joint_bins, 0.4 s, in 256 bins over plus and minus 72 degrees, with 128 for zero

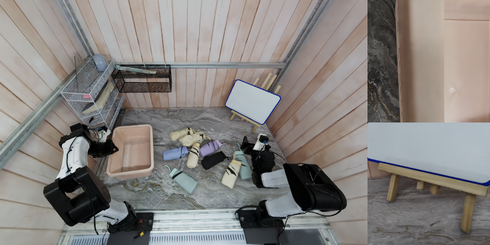R joints -3 90 11 74 10 2, 364 -351 129, 97 -23 -9, -23 -97 -2, 85. L joints 34 90 75 -63 24 20, 304 423 145, 36 -24 -90, 14 -94 31, 14. Camera -49 62 800, 63 -1 -77, -2 -100 0

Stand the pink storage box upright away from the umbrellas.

128 128 128 128 128 128 255 128 129 121 135 128 128 0
